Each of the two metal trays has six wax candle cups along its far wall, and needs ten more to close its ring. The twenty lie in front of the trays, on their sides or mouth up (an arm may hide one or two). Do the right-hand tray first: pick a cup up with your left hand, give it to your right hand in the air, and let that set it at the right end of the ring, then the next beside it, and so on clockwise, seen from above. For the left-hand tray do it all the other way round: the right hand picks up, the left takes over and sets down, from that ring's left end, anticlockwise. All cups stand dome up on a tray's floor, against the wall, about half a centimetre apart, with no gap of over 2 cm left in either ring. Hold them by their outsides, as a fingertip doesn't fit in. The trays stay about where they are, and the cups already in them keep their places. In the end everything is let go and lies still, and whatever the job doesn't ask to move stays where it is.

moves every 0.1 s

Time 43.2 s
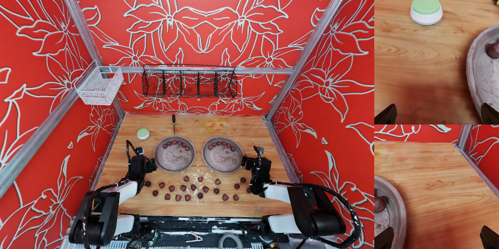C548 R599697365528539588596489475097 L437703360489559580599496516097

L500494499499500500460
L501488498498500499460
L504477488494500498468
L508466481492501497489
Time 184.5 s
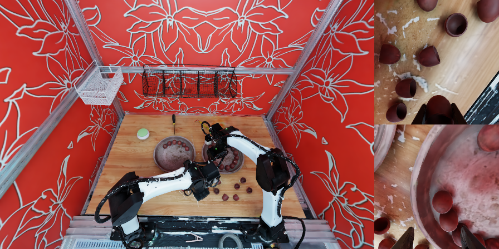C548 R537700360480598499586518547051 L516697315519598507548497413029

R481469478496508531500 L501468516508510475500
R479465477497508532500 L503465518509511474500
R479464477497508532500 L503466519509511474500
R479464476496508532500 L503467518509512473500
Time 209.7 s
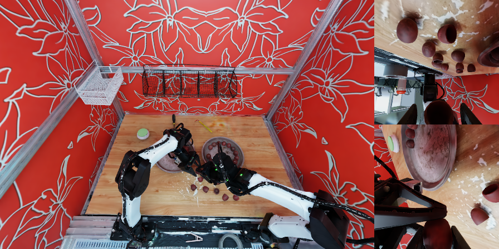C548 R514683335434564539556577469029 L514685335562568461552501585051

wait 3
R501500499
L500500501
R504497497501500501500 L496503503500498501500
R507494495502501502500 L492506505498497501500
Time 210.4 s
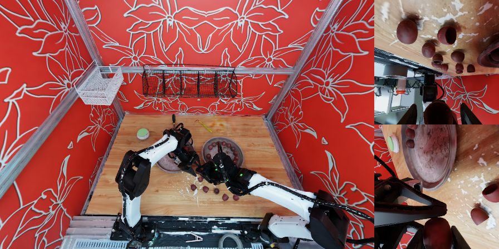C548 R514682335434564539556577469029 L513685336562568462552501586051

R510491494502501502500 L488509507499496501500
R512491493 L486512506501497502500
R511493497500500498500 L486511502505500501500
R511495500498499495500 L486507499510502500500
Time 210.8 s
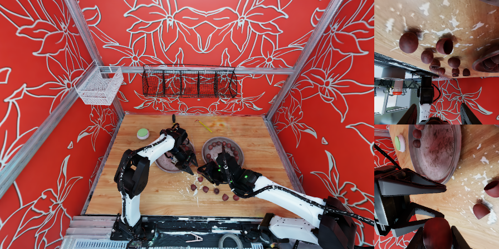C548 R516679333433562540555578471029 L509688338563569464549502587051

R513497515496498489500 L480500498516505498500
R514495529495497486500 L474492499522507496500
R516503539495496484500 L471487501524507495496
R519515537493494483500 L472488501524508496500
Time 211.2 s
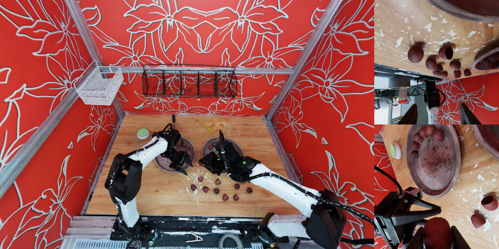C548 R519675344440570538563571469029 L501687338564572472552487585049

R521521533492493482500 L473491499522508497500
R516517519493494487500 L482495498516507498500
R514515519494494489500 L482495498516506498500
R516515522494495489500 L481495498517507498500
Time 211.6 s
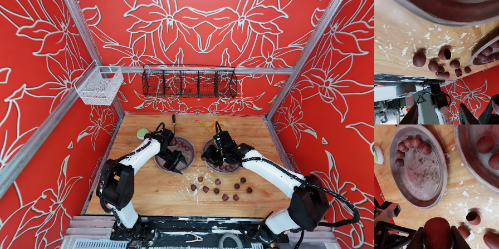C548 R522679352448579532573561469029 L496685338565573478555475580048

R517517534494496487500 L476494497519507498500
R515515525495497490500 L482493499516505498500
R516517522494496489500 L485494499516506498500
R518518523494496487500 L485495498517507498500
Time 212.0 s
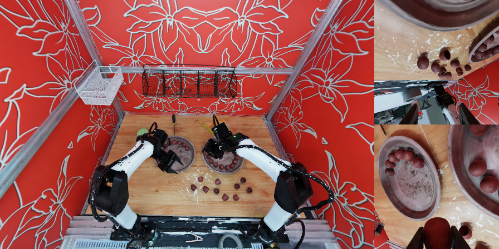C548 R525683363455585526580552470029 L489684338566574485558463573048

R520520535494496485500 L482496498519507498500
R518519524494497488500 L486495499516505498500
R521523520492497485500 L488495500518506498500
R521524517491496483500 L490496500519507498500
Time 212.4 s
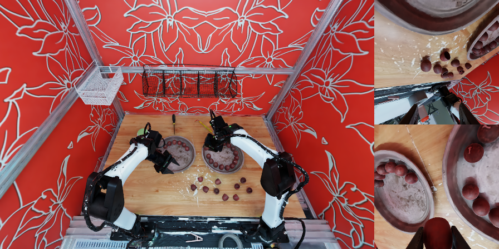C548 R527686374463591522586542471029 L485683338567573492560453565048

R520523522492496482500 L489497499519507498500
R522528516491496480500 L491496500520507497500
R523528508490497480500 L494496501520507497500
R521525503490497481500 L496497501519507497500
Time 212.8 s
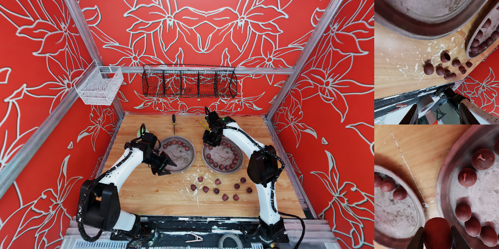C548 R529692382476596517593528474029 L481682337568573498562443555048

R519521500491498484500 L499496502517506497500
R518519496492499486500 L500495502515505497500
R517518494493499487500 L501495502514504497500
R515518494493499488500 L501495502513504497500
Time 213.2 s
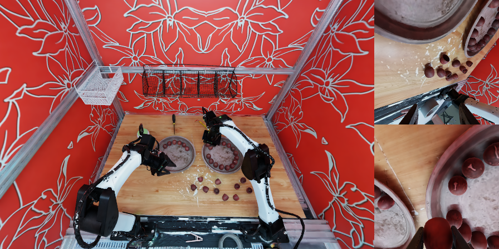C548 R531695384486598513595517475029 L481682337569572503563438546048

R512519495494499489500 L501495501512504496500
R510519495494499489500 L501495502512504496500
R509518493494499490500 L502495501511503496500
R508514494494500492500 L503495501509503497500
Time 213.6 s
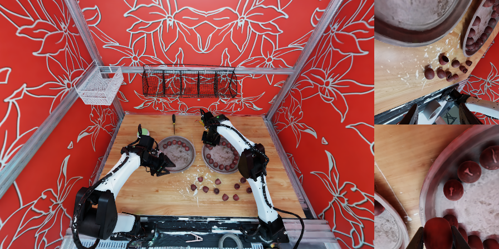C548 R532698384492599511597511476029 L480682337570571506563434541048

R509511493495500494500 L503494501508502497500
R509509494496501495500 L503495501507502498500
R508509494496501495500 L502495500506502498500
R508509494496501495500 L502496500505501498500
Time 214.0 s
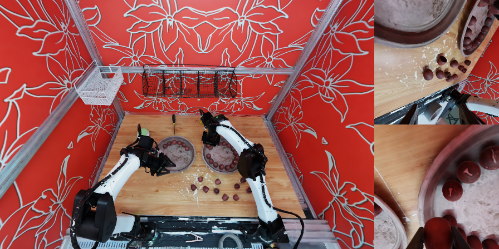C548 R532699384493599510597509477029 L480682338571570508563432538048

R508509494496501495500 L502497500503501498500
R506508495496501496500
R504506497498501498500
R502503498
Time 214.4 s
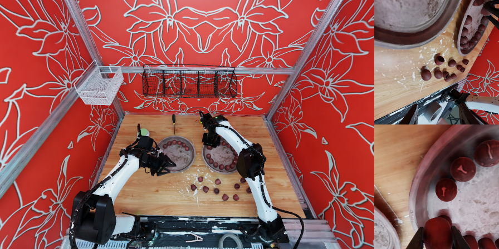C548 R534701383497600507597505476029 L481681338572569509562430536048

hold
hold
hold
R500497501
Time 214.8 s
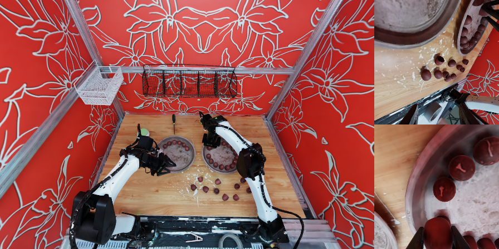C548 R534702382497600506597504476029 L481681338572568509562430536048

R499496502
R499495502
R499495502
R500495501
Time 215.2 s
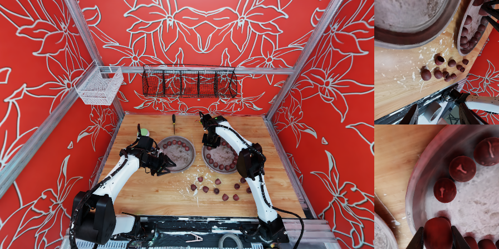C548 R534702383497600506597504476029 L481681338572568509562430536048

R501504499499500500500
R501510498497500499500
R502513498497500499500
R501516498496500498500
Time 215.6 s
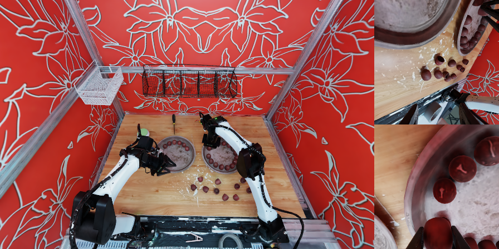C548 R534703382497600506597504476029 L481681338572568509562430536048

R501520498496500498500
R502522498495500498500
R502525498495500497500
R502525498494500497500
R502525498495500497500
R501523499495500498500
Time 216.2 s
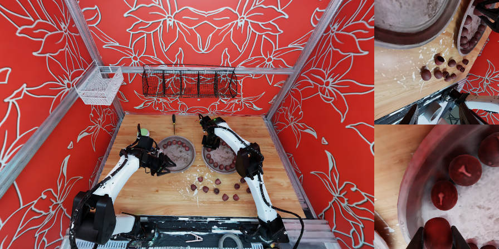C548 R534707382499600503597502476029 L481681338572568509562430536048

R501521499496500498500
R501519499496500498500
R501517499496500498500
R501516499497500498500
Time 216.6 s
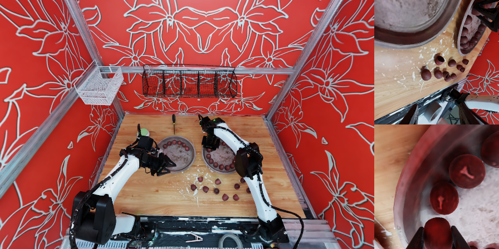C548 R534708382499600502597501476029 L481681338572569509562430536048

R501514500497500499500
R501513500497500499500
R501513500497500499500
R501511499
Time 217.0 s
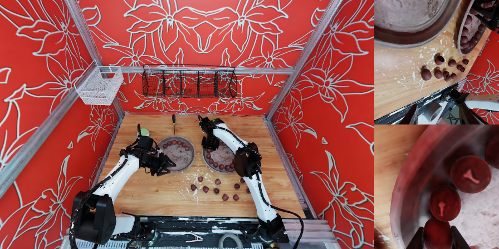C548 R534711382500600501597500476029 L481681338572569509562430536048

R501507499
hold
hold
hold
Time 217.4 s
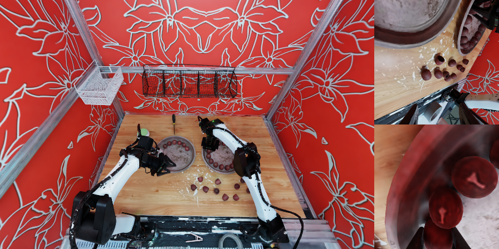C548 R534712382500600500597500476029 L481681338572569509562430536048

hold
hold
hold
R500500499499500500514
R499500499500500500509
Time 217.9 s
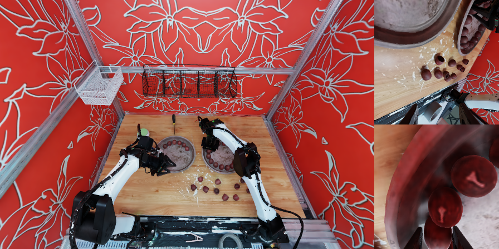C548 R534712382500600500597500476036 L481681338572569509562430536048

R499500499500500500505
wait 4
R500499499
R501499500
R500488500502500501500
R500478500504500502500
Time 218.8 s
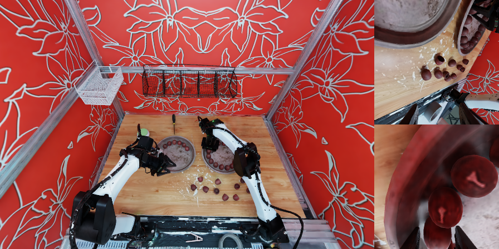C548 R534712382500600499597499476038 L481681338572569509562430536048

R500468500506499503506
R499457502509499504506
R496453502511496505500
R495456500512494505500
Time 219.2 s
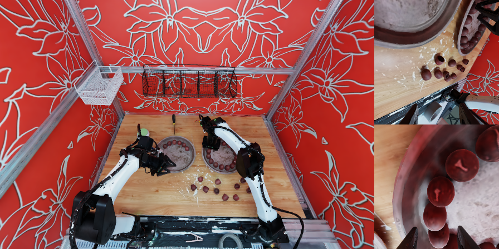C548 R535705380499600503597502476043 L481681338572569509562430536048

R491465488513490505500
R485472478515487504500
R477475471516485505500
R472473475519485506500
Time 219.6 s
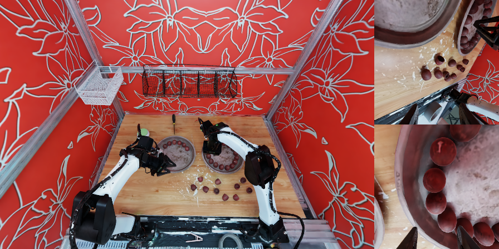C548 R533701368496600507599505487043 L481681338572569509562430536048

R472475478520486506500
R475478478519488505500
R475480477518489505500
R475481476517489505500
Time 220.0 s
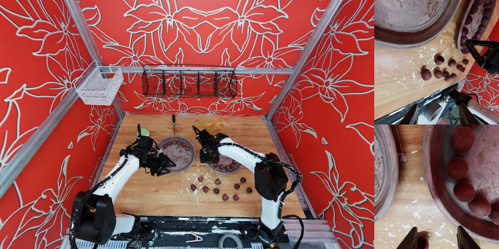C548 R526699355492598516600508502043 L481681338572569509562430536048

R475482475517490506500
R475482474517490506500
R476483474517491506500
R475484474518490507500
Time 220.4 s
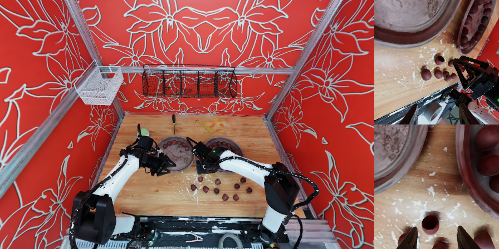C548 R520699342488596524598509516043 L481681338572569509562430536048

R475485473518490507500
R476485475518490508500
R476486479519489508500
R478487484519489509500
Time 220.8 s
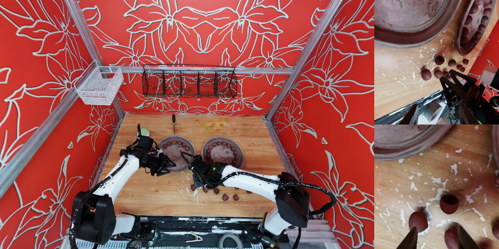C548 R516700329481593532595508531043 L481681338572569509562430536048

R479488489518490509500
R482486498515494508500
R483486501515492508500
R485487502516491508500
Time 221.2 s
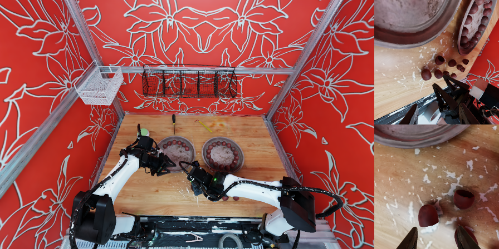C548 R513702325476589538591508540043 L481681338572569509562430536048

R487490500515489508500
R486488501514490508500
R485486505513492508500
R485486506513492508500
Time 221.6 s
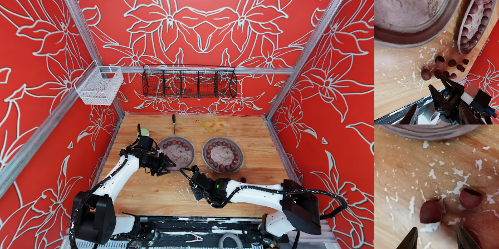C548 R513704322471586541587506549043 L481681338572569509562430536048

R486488506513492508500
R487490506513492508500
R487487506511494508500
R486483507510496508500
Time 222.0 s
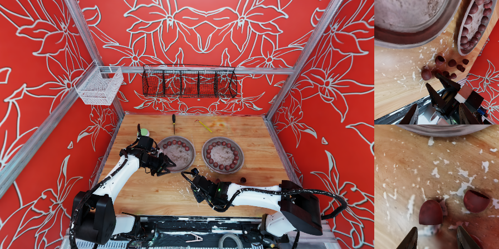C548 R512707322467583544583504555043 L481681338572569509562430536048

R486480507508498508500
R488480506507499507500
R490482506507499506500
R491483505506499506500
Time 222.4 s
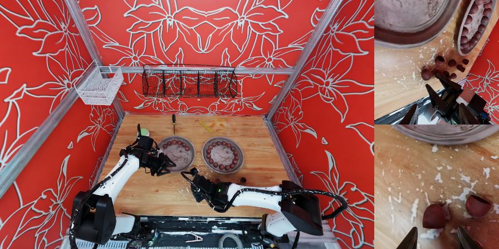C548 R511705323464581546582505557043 L481681338572569509562430536048

R492485505505499505500
R495491503503500503500
R498497502
hold
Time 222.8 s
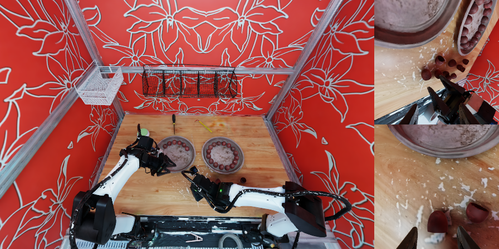C548 R509702324461578549582505557043 L481681338572569509562430536048

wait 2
R499508500499500498500
R498514501498500496500
R497518502498500495500
R497519501497500494500
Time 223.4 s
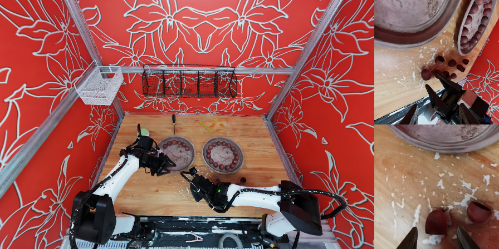C548 R509706324464580548582503557043 L481681338572569509562430536048

R496514502498500496500
R495510502499500497500
R497510501498500497500
R497512501498500497500
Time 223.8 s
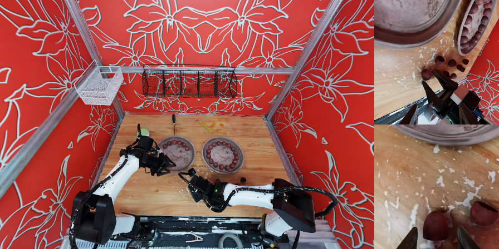C548 R509709324466582547582501557043 L481681338572569509562430536048

R497511501498500497500
R497510501498500497500
R496507501
R496504501
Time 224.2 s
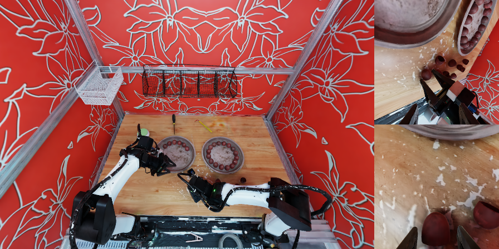C548 R509711324468583546582500557043 L481681338572569509562430536048

R497504501
R498504501
R498504501
R498504500
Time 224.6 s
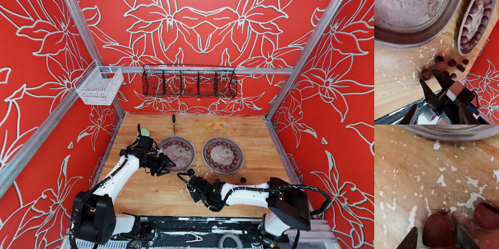C548 R509711324468583546582500557043 L481681338572569509562430536048

R499503500
R500502500
hold
R501502499
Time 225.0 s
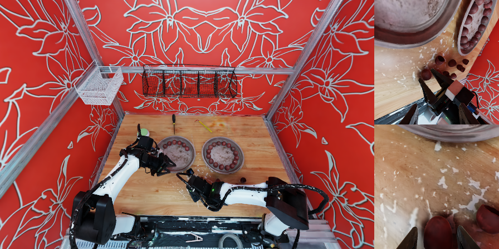C548 R508711324468583546582500557043 L481681338572569509562430536048

R502502499
R501502499
hold
hold
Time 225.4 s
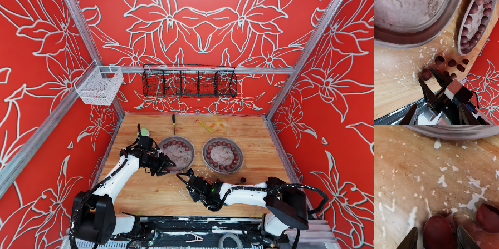C548 R508712324469583545582500557043 L481681338572569509562430536048

hold
hold
hold
R500499500500500500480
R500499500500500500480
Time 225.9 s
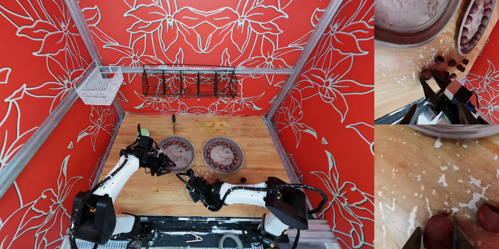C548 R508712324469584545582500557032 L481681338572569509562430536048

R500499500500500500489
R500499501501500500494
R500499500501500500494
R500499501501500500495
R500499501501500501505 L500500500500501500504
R500498501 L501501500500502499500
